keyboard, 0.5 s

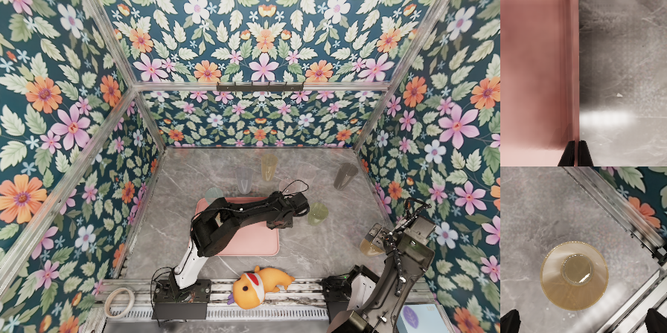R 479 728 244, 34 87 37, 73 0 -68, 93. L 118 834 367, 4 97 25, 100 -3 -3, 4. Camera 888, 0 78 63, 100 0 0

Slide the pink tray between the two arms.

L> d31 f2 w8 q4 x4
